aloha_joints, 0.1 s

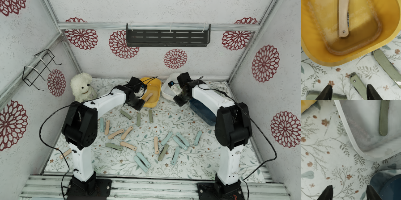R joints 18 117 96 -49 3 -23, 461 -152 104, 41 7 -91, 61 -76 22, 46. L joints -25 114 88 -39 -4 8, 433 103 91, 41 -16 -90, -52 -85 -9, 45. Camera -102 6 792, 63 3 -77, 3 -100 -1
[-0.442, 1.996, 1.543, -0.684, -0.064, 0.131, 0.48, 0.322, 2.034, 1.670, -0.854, 0.052, -0.394, 0.48]

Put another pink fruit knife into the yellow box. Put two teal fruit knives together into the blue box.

[-0.436, 1.872, 1.361, -0.572, -0.033, 0.124, 0.48, 0.345, 1.918, 1.528, -0.889, 0.024, -0.358, 0.49]
